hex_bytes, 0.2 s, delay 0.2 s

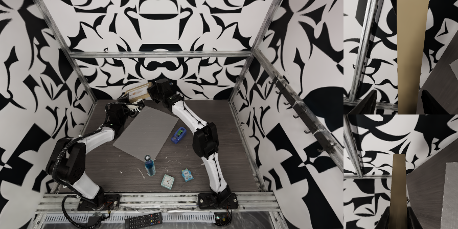R -130 594 674, -61 36 71, 37 92 -15, 20. L -244 622 627, 10 9 99, 36 93 -12, 62. Camera 887, 1 77 64, 100 -1 0

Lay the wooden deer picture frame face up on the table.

8018068007F77FF800FFF8017F77FE7FC80A7FEFFF
